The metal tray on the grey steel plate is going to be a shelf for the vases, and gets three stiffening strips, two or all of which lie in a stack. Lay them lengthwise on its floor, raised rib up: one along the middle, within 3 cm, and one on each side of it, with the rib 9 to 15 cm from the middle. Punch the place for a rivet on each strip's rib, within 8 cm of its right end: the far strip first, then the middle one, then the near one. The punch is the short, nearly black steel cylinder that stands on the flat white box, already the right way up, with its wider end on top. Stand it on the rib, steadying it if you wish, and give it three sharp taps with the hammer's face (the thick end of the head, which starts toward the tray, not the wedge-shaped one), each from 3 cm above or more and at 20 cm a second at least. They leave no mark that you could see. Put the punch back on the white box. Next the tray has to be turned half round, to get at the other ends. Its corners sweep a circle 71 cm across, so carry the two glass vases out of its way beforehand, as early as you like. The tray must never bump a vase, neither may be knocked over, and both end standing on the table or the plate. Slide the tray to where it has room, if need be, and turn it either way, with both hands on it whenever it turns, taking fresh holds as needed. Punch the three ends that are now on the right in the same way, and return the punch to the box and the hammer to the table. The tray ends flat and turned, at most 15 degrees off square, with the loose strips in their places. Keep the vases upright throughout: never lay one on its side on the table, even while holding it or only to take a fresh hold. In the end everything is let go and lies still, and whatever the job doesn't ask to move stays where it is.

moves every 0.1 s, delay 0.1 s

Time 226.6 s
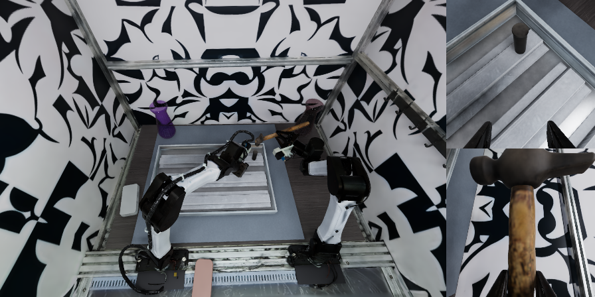C553 R564675403427497568500400496026 L521695368540577549576501436052

R499541496494499499490
R498484493493499500490
R498444492
R497448492504498499490
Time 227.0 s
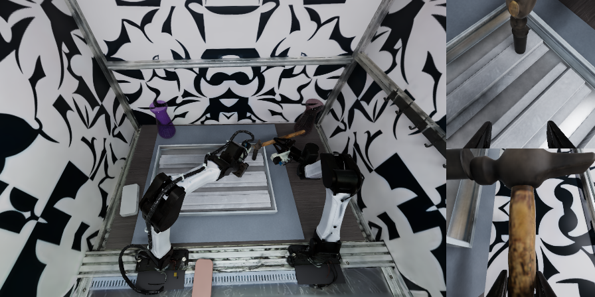C553 R565687403428502569501400504026 L521695368540577549576501436052

R498509494502498499490
R498572496496498499490
R498541495494498499490
R498484492494498500490
